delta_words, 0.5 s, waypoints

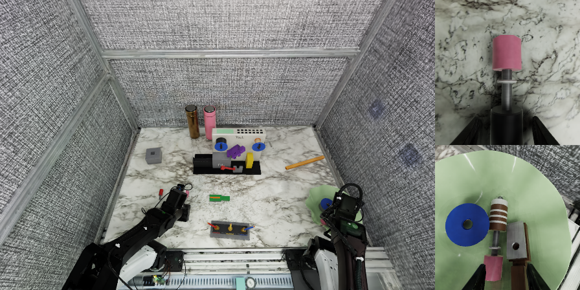R 482 800 253, 48 81 34, 57 1 -82, 42. L -172 871 325, 7 87 49, 99 0 -14, 55. Camera 887, 0 78 63, 100 1 0

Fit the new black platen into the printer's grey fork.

R left 12 up 58 near 9 tipaway 0 open 1 L tipaway 0 open 1
